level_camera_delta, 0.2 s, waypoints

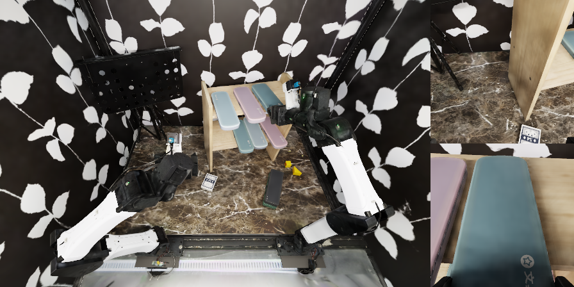R 249 432 531, -22 42 88, 97 0 25, 73. L -112 498 352, 6 44 90, 100 -1 -6, 88. Camera 887, 1 77 64, 100 -1 0

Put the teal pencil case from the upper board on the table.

R522481465500512500460 L500500500500500500501
